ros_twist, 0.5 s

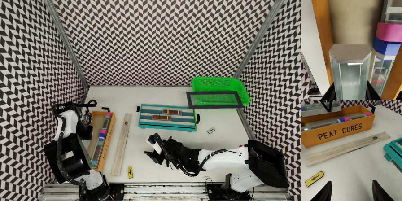R 177 82 135, 45 77 -46, 87 -49 2, 56. L 240 423 112, 1 0 -100, -7 -100 -1, 37. Camera -129 80 883, 63 -1 -77, -1 -100 1

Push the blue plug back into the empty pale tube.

right_twist: {linear: {x: 0.000, y: 0.000, z: 0.000}, angular: {x: 0.00, y: 0.00, z: 0.00}}
right_gripper: {position: 0.056}
left_twist: {linear: {x: -0.002, y: 0.000, z: -0.005}, angular: {x: 0.01, y: 0.01, z: -0.01}}
left_gripper: {position: 0.025}
